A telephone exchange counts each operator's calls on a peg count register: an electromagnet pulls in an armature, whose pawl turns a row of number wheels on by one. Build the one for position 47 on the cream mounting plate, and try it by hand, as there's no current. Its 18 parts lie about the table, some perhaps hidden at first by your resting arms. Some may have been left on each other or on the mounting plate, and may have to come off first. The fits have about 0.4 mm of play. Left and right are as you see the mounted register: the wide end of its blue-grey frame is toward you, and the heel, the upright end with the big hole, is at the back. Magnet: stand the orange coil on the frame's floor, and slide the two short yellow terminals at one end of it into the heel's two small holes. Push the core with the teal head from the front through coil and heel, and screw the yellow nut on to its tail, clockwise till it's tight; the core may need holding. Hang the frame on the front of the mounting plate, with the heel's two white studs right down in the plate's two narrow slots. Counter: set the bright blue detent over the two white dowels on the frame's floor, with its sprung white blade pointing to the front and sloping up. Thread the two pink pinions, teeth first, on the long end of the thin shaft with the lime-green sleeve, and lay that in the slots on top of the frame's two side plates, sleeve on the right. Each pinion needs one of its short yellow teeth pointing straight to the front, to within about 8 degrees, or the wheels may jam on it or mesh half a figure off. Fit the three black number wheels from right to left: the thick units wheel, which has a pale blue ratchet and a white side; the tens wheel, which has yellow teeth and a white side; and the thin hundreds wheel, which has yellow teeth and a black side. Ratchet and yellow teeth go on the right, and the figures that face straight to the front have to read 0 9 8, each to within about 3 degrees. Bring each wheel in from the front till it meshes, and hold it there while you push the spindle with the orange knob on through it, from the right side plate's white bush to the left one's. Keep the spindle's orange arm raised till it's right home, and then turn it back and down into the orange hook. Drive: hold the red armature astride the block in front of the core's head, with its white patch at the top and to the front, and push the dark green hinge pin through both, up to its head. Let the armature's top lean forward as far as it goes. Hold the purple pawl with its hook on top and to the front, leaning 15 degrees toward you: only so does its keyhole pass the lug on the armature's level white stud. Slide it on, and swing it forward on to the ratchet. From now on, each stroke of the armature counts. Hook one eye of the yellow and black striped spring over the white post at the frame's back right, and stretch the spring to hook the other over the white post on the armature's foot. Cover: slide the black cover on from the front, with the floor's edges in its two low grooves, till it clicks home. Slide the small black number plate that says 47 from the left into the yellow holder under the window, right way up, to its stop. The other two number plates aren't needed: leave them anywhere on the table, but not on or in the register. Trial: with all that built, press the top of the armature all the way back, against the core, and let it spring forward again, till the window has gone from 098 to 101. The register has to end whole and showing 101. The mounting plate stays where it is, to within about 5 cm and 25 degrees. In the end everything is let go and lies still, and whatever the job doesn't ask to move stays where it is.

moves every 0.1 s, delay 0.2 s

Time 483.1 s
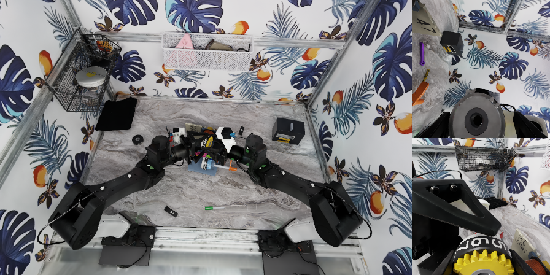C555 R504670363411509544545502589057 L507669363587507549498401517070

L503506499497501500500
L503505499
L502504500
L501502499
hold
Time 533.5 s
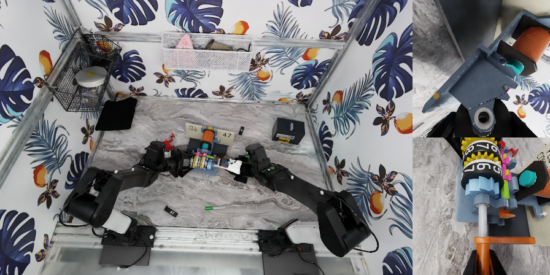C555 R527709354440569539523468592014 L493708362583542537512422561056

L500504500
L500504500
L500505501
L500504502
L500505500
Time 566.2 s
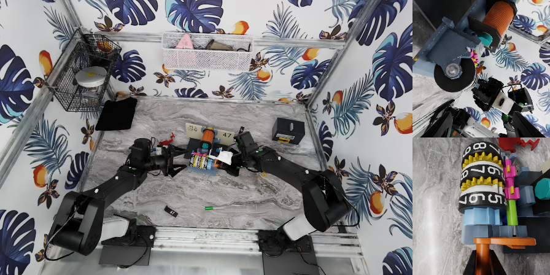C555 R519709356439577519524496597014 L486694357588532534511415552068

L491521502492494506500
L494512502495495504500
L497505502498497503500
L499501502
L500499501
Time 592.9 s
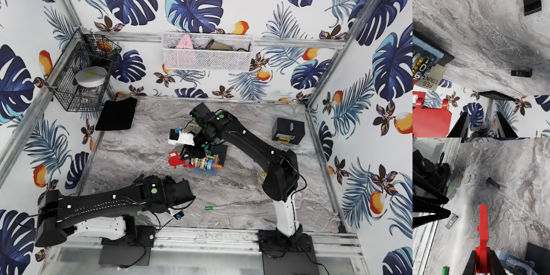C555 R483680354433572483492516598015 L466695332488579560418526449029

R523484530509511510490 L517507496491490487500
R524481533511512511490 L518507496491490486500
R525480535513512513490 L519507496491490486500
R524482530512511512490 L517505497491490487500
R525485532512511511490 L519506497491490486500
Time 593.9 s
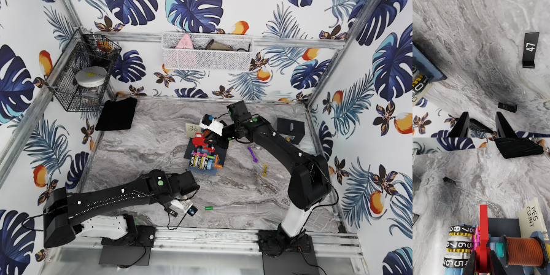C555 R506684374424563514521504598015 L473702328498592539438529427029

R507502508506502506490 L526510495486487481500
R502493506506500505490 L526512494486487481500
R501489504505500505490 L526513494485487482500
R500486504505500505490 L525514493485487482500
R500486503504500505490 L525514493485487482500
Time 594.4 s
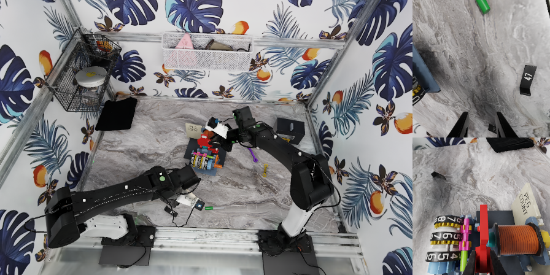C555 R509690376424562518525503597015 L480706326511596525455528415029

R501487502504500504490 L525514493485487482500
R501487501504499504490 L526513494485487482500
R501488501503499504490 L527512495485486481500
R501489500503499503490 L527511495485486481500
R500493500 L527511495485487481500
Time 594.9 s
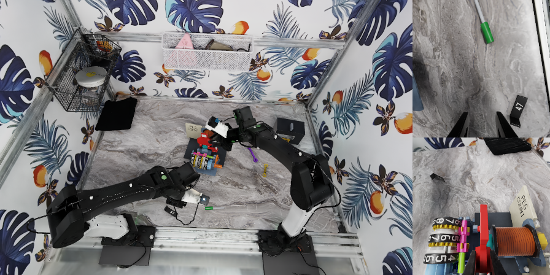C555 R509689377422560519525501597015 L486712323526596512473519405029

R500497499 L527510496485487481500
L526510496485487481500
R500502500 L526509497485488481500
R500502500 L525508497486488482500
L524506498488490483500
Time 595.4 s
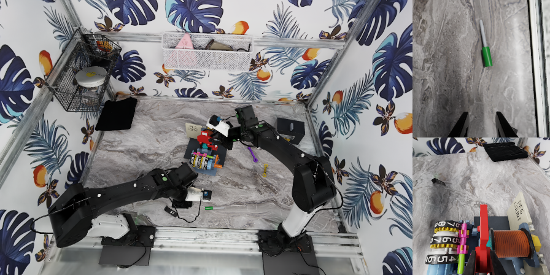C555 R509686377421558520525500597015 L492718321541591501491505401029

L522503498490491485500
L518502499491493487500
L515503499492494489500
L512504499493494491500
L511505498493495492500
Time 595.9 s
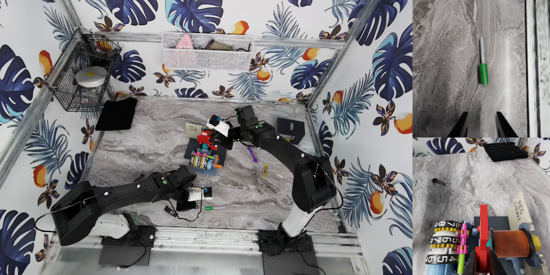C555 R509686377421558520524500597015 L497721319552585495502493400029

L510504499494496492500
L509502500495497493500
L507500501497498495500
L507498501498499496500
L506498501498499496500
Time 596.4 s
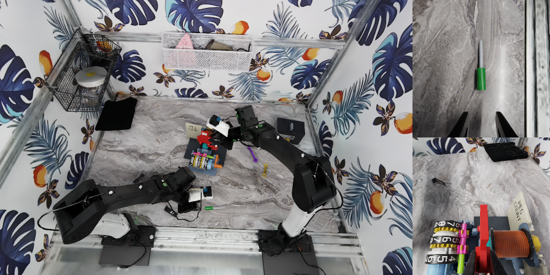C555 R509686377421558520524500597015 L498723318556582493506488401029

L505499501498500497500
L505499501498500497500
L504499500
L503499500
L502499500
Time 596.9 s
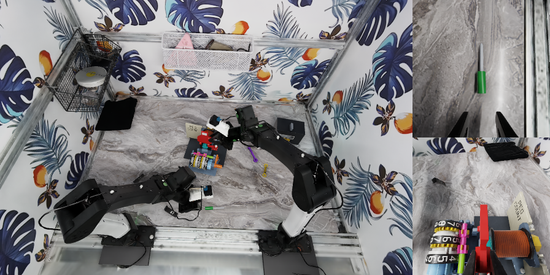C555 R509686377421558520524500597015 L499723318558581492506486401029

hold
hold
hold
hold
L507505502501499499500
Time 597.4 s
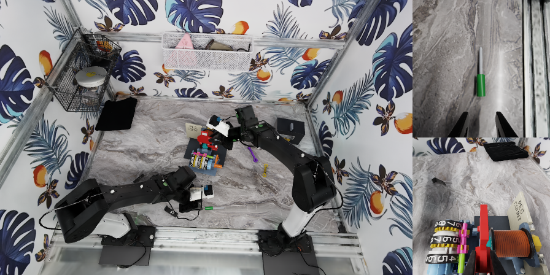C555 R509686377421558520524500597015 L500723318559580492506486401029

L514509503
L514509502
L513509501
L513507501503500499500
L511507501503500500500
L508508501503500501500
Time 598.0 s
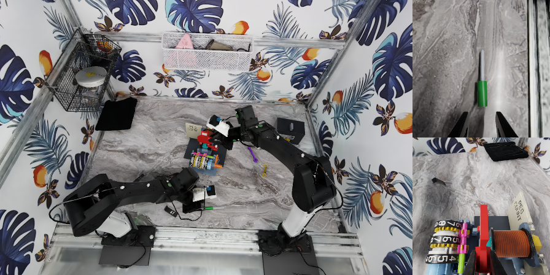C555 R509686377421558520524500597015 L504727318560580491507484402029

L507507501503500500500
L506505501503500500500
L505505501
L505506500
L504506500
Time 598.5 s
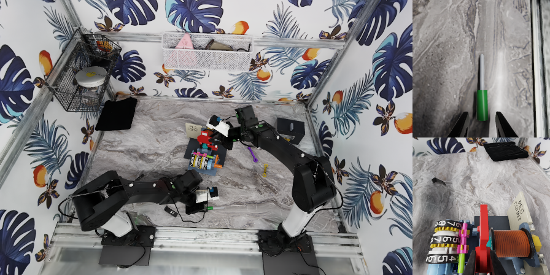C555 R509686377421558520524500597015 L506729318560580491506484401029

L503508499
L503508500
L503507500502500502500
L502504500
L502502500
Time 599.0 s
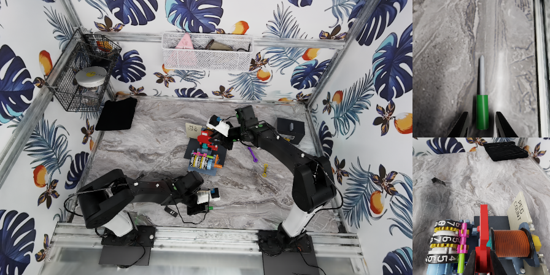C555 R509686377421558520524500597015 L507732318560580491506484402029

L502501500
hold
hold
hold
L500501501501500501471
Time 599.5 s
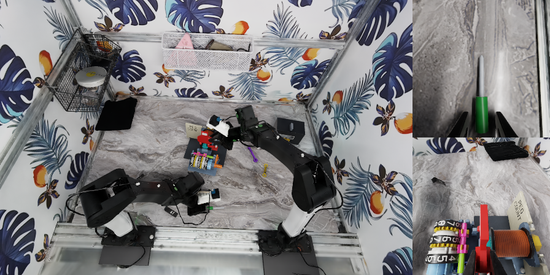C555 R509687377421558520524500597015 L508732317560580491506485401029

L500501501501500501471
L500500501500500501488
L500500501500500501488
L499500501500500500488
hold
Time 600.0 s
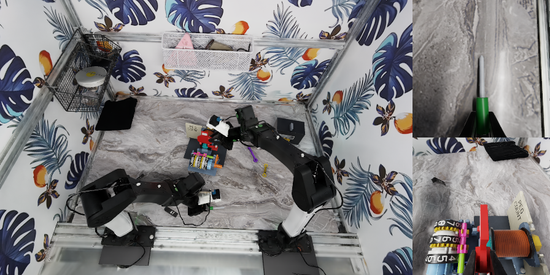C555 R509687377421558520524500597015 L508732318559580492506486401013

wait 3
L495493496498501502490
L490486493497501505490
L486475494497503504490
L485466499499504502490
L481460505500505500490
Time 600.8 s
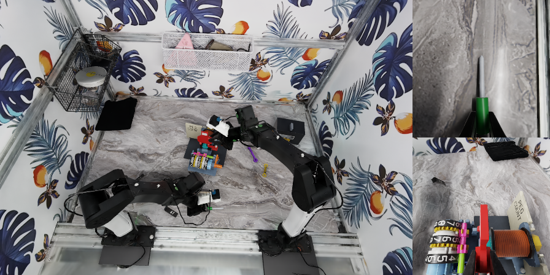C555 R509687377421558520524500597015 L506730316555583490507484402013

L477459507499505499490
L482471502498505499490
L482472499498506499490
L481470500498507498490
L485471501499506497490
